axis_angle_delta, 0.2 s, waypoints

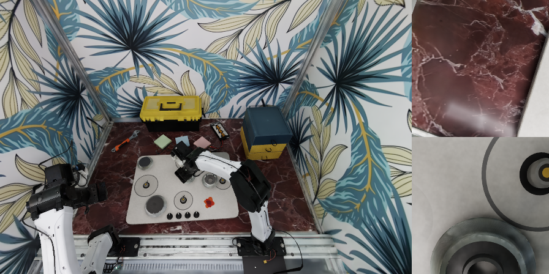R 309 21 67, 22 23 -95, 73 -68 0, 75. L 144 363 198, 37 14 -92, 33 -94 -1, 94. Camera -113 -64 888, 62 -1 -78, -1 -100 1

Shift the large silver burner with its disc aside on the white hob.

right position: -0.5 -4.2 5.9; rotation: 0.34 -0.63 -0.70 6.5; gripper: 7.6
left position: -0.2 -5.1 -2.1; rotation: -0.02 0.13 -0.99 16.1
